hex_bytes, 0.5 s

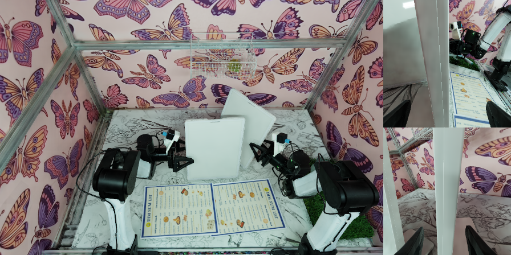R 267 736 523, -63 -1 78, 76 24 61, 51. L -8 739 476, 100 0 4, 4 -30 -95, 90. Camera 888, 0 77 64, 100 0 0

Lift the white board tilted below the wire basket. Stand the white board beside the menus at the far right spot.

7FB7FF8018057F6803FFF7FC8048117E98047FFE63
